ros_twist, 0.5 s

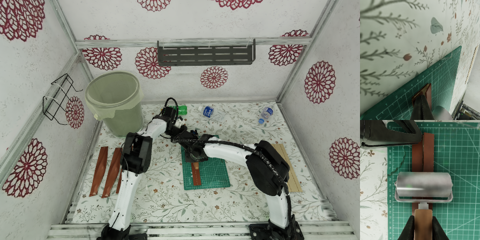R 344 -22 51, 37 0 -93, 0 -100 0, 23. L 468 -6 20, -3 -71 -70, -9 -70 71, 0. Camera -104 68 878, 64 -3 -77, -7 -100 -2

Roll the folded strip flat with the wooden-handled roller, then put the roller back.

right_twist: {linear: {x: 0.036, y: 0.001, z: -0.006}, angular: {x: 0.00, y: 0.00, z: 0.00}}
right_gripper: {position: 0.000}
left_twist: {linear: {x: 0.000, y: 0.000, z: 0.000}, angular: {x: 0.00, y: 0.00, z: 0.00}}
left_gripper: {position: 0.000}
